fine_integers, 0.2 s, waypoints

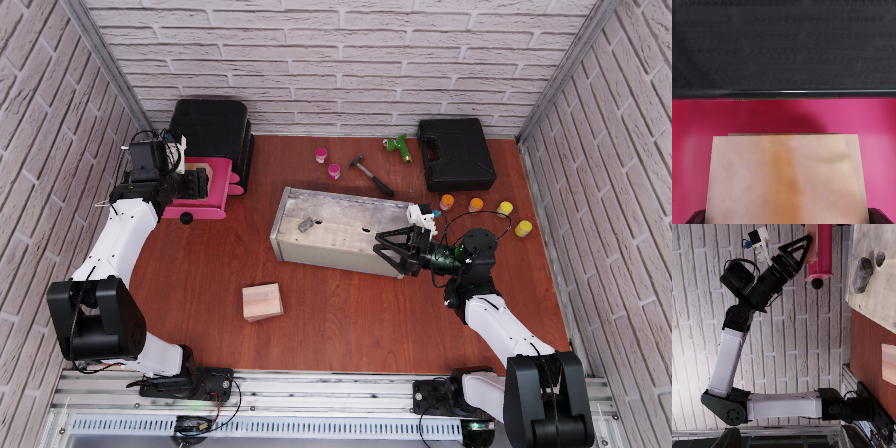R 261 -107 237, 20 98 -1, -3 0 -100, 47. L 434 349 181, 69 2 -72, 3 -100 0, 72. Camera -94 -28 961, 48 2 -88, 6 -100 1
26117,-10698,23668,-15691,1820,-1375,4720,43441,34885,18128,-29056,-438,-11616,7227

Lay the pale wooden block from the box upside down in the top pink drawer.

26118,-10698,23677,-15690,1815,-1380,4770,43478,34789,17898,-29150,-314,-11525,5506
